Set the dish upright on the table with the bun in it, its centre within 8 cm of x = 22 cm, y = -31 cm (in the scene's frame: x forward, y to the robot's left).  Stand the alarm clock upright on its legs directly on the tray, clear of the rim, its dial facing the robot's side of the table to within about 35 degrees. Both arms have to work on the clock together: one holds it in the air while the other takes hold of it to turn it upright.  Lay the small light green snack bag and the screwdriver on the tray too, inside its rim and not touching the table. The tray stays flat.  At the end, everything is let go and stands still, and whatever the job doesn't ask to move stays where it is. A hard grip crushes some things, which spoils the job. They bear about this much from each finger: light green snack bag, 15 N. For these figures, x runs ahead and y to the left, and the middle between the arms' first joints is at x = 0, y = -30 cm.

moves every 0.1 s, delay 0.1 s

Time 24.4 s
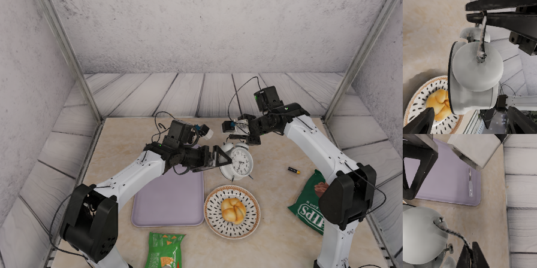C548 R524657392437573527491459591005 L516665364585551515553423463088

L521504513503495500500
L514501512503495500500
L507499511503496500500
L502499510502496500500
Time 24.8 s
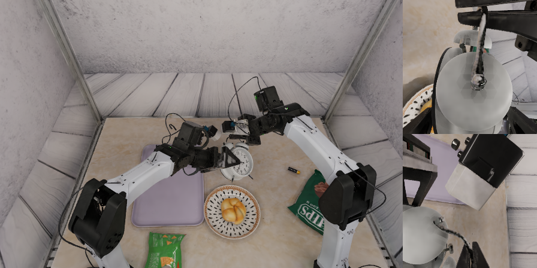C548 R524657392437573527491459591005 L521667365584551516553424463088

L501499509502496500500
L501501508502497500460
L501501507502497500460
L501501506501497500460
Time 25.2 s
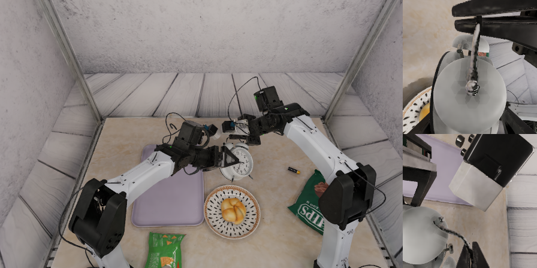C548 R524658392437573527491459591005 L521667367584551518554424464057

L501499504501498499460
L501499504501499499460
L500499503501499499460
L500499503
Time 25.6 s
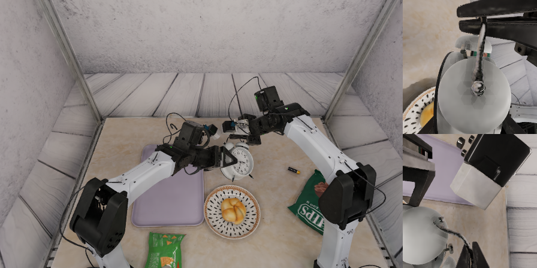C548 R524658392437573527491458591005 L522667367584551519554424463057

L500499502
R499500498
hold
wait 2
R499500498
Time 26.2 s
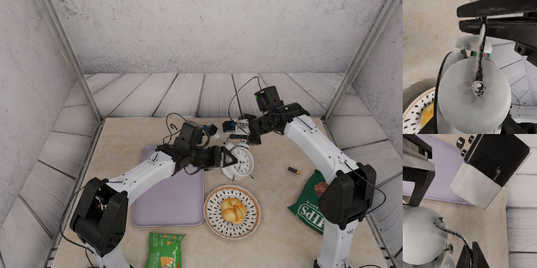C548 R525658392438573528491458590005 L522667367584551519554424463057

R499500498
R499500498
hold
R499500498
R499499498
hold
R499499499
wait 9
R499499499499500500515
R499499499500500500515
